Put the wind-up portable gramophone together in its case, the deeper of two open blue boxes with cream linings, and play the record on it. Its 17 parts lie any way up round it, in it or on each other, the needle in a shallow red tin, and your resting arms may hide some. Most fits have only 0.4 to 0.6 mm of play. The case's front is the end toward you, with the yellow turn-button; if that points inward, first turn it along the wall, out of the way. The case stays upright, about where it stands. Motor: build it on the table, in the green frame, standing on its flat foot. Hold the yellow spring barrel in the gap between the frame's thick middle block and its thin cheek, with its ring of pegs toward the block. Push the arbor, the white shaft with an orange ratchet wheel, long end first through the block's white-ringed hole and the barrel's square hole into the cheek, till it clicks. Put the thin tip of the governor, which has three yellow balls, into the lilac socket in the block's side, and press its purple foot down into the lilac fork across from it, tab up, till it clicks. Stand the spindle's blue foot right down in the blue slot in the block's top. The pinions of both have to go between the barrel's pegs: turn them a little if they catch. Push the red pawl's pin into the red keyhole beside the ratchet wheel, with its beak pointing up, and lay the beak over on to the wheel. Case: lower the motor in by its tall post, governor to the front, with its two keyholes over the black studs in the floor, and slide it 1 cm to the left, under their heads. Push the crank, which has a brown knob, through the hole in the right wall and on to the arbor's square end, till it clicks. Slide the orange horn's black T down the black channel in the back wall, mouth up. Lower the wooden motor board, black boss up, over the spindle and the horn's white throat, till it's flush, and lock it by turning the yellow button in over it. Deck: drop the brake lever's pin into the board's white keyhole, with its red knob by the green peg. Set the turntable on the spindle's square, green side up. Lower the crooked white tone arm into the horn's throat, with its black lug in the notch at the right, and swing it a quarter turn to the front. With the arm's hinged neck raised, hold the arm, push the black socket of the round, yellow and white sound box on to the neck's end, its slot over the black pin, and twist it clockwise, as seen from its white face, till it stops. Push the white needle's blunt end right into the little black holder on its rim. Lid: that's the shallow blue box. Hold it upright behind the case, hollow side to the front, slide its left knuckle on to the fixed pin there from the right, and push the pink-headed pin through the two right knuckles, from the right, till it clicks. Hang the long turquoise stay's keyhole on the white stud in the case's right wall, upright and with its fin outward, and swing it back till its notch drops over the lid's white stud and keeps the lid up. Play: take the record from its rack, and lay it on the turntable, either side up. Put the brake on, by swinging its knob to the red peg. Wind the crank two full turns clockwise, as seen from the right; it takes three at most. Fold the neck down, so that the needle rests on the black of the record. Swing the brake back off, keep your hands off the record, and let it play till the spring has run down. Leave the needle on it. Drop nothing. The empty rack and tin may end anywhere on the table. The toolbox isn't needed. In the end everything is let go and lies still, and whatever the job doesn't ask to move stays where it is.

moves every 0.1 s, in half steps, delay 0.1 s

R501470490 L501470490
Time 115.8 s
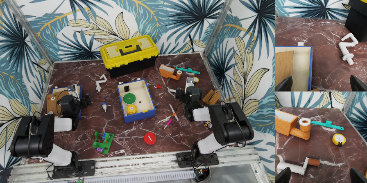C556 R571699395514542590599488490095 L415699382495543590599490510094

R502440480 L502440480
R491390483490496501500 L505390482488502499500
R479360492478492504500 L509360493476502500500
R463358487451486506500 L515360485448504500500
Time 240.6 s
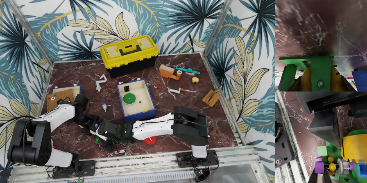C556 R452705312437578500533526591011 L448712332553584490528494596059

R502512504521496490490
R502516502527496486490
R502520502533496485490
R500524504538496483490 L500506500
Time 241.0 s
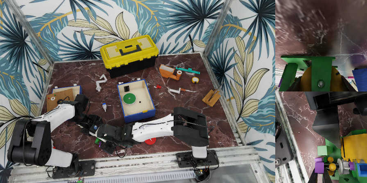C556 R452705312439579505534521592011 L449711331554584489528495596059

R500524506531496485490 L498508502
R501524508525494486490 L498512506
R501524510521492488490 L498514506506502504490
R503524512519492488490 L497514508506502504490
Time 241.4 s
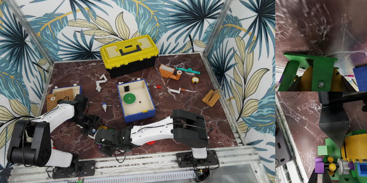C556 R452705311440580511535514593011 L449710331554583488528496596059

R503524512519492488490 L497514508506502504490
R503524512519492488490 L497514508506500504490
R503524512517494489490 L497516508506500504490
R503524512517494489490 L497516508506500504490
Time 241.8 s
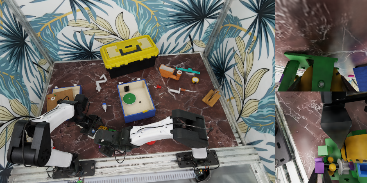C556 R452705310441580512535512593011 L449710330554583488528496596059

R503524512515494489490 L497516508506500504490
R505530510517494489490 L497516508506500504490
R505536510519494488490 L497516508506500504490
R511544511519492484490 L497516508506500504490
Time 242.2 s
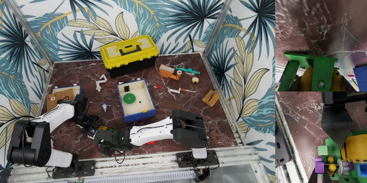C556 R452705310441580512535512593011 L449710330554583488528496596059

R515550511518492481490 L497516508506500504490
R519554510516492481490 L497516510506500504490
R521560510516492479490 L497516510506500504490
R525564510514492477490 L497516510506500504490
R529570510514492475490 L497518510506500504490
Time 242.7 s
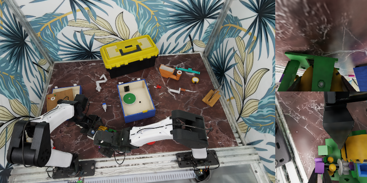C556 R451705310441580514535510593011 L449710330554583488528496596059

R531574509514492473490 L499518510506500504490
R531574509514492473490 L499516510
R531574511514492473490 L497516510506500504490
R531574511512492473490 L497518510
R531574511512492473490 L499518510
R531574509512492473490 L499518510
R531574509512492473490 L499516510
R531574509512492473490 L499516510
R533574509512492473490 L499516510
R533574511512492475490 L499516510
R533574509512492475490 L499516510
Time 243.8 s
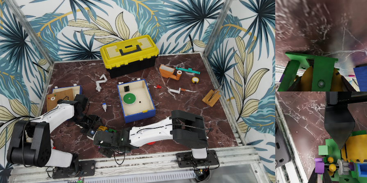C556 R451705310442580514535509593011 L448710330554583488529495596059

R521558510512494481490 L499516510
R511542511513494487490 L499516510
R519554512512494481490 L499516510
R525562510512494479490 L499516510
R531568511512494475490 L499516508
R535574509512494473490 L499516510
R537578509512494471490 L499516510
R541582509511494469490 L499516508
R545588510511494467490 L499516510
R549592508511494465490 L499516510
R549594508511494465490 L499516508
R549594508511494465490 L499516510
R549594508511494465490 L499516510
R549594508511494465490 L499516510
R549594508511494465490 L499516510
R549594508511494465490 L499516510
R551594508511494465490 L499516510
R551594508511494465490 L499516510
R551594508511494465490 L499516510
R551594508511494465490 L499516510
R551594508509494465490 L499516510
R546582508506494470490 L499516510
R540572507504496476490 L499518510
R534562505502496480490 L499516510
R528550502499496486490 L499516510
R524540502497496490490 L499518510
R518530503494498496490 L499518510
R514520501492498499490 L499516510
R508508503490498505490 L499516510
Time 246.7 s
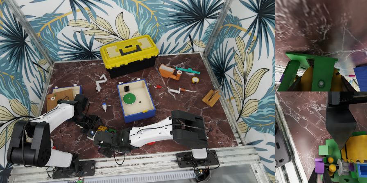C556 R451705310441579514534509594011 L448710330554583488529495596059

R508508503483498507490 L499516508
R510508505479498510490 L499516508
R512508505477498512490 L501514506
R514508505477500512490 L502512504
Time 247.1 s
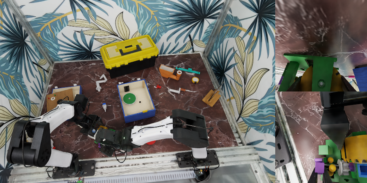C556 R451705311438577510533514593011 L448711331553584489529494596059

R514508503477500510490 L502510502
R516508503475500510490 L500506500
R514504501473500510490 L500504498
R512498499469500509490
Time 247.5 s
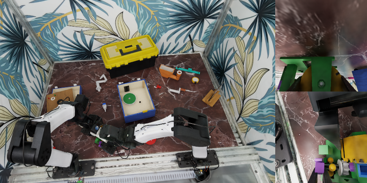C556 R452705312433574505531523592011 L448712332552585491529493595059

R513494493467500509490 L500498496
R511490487465500509490 L500496494
R513484487476498522490 L502494496
R515480485487496533490 L502494496
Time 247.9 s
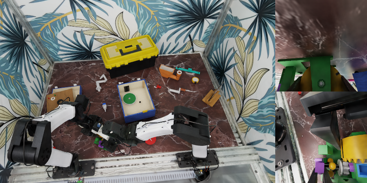C556 R452705313429571498529532590011 L448713332551585490529493596059

R515482487490496527490 L502494498
R509484491491498517490 L502496500
R505486490489498509490
R507488493489498507490 L500496502
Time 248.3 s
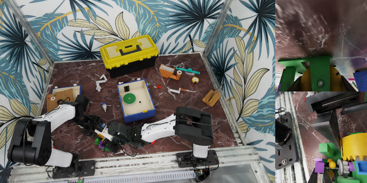C556 R453704312422563498525534590011 L448713331552585489528495596059

R507488493489498507490 L500496502
R507488493487498507490 L500496502
R505488492490498505490 L500496504
R504492496492498501490 L500498506
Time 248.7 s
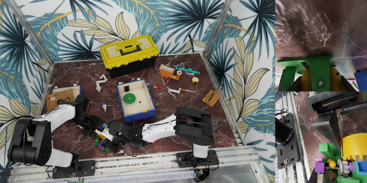C556 R453703312421561496524537590011 L448712331553584488528496596059

R502494496 L499498508
R502498496 L499498510
L499500508
L499500508
